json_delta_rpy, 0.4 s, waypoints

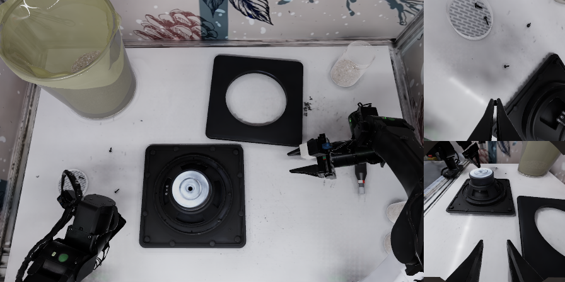R 335 -193 98, -5 88 -48, 100 6 0, 41. L 205 266 64, 41 7 -91, 67 -70 25, 7. Camera 147 2 848, 31 1 -95, 0 -100 -1

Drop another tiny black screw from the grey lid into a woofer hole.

{"right": {"position": {"x": 0.0, "y": 0.1, "z": -0.1}, "rotation": {"roll": 0.0, "pitch": 0.1, "yaw": 0.0}}, "left": {"position": {"x": 2.0, "y": -45.4, "z": 24.4}, "rotation": {"roll": 4.9, "pitch": -17.4, "yaw": -17.4}, "grip": 0.00}}
